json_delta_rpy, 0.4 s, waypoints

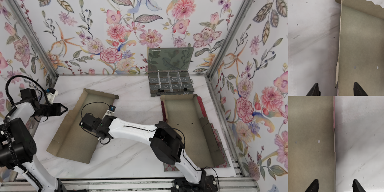R 308 120 111, 56 11 -82, -30 -90 -33, 46. L 441 363 102, 47 -41 -78, -23 -91 34, 46. Camera -108 -28 900, 60 -8 -79, -11 -99 2

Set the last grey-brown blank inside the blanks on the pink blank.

{"right": {"grip": 0.48}, "left": {"position": {"x": 3.3, "y": -7.9, "z": 12.8}, "rotation": {"roll": -1.5, "pitch": -3.4, "yaw": -1.7}, "grip": 0.48}}
